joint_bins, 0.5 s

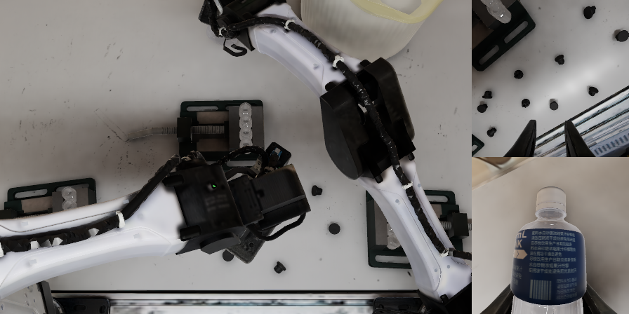R joints 35 153 132 -35 17 49, 553 18 28, 62 7 -78, -24 -93 -27, 58. L joints -70 93 72 -59 -8 -34, 131 5 125, 19 -11 -98, -59 -81 -2, 28. Camera -34 3 878, 33 1 -94, 0 -100 -1

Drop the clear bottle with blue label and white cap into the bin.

128 128 129 127 129 129 48 128 128 128 128 128 128 75
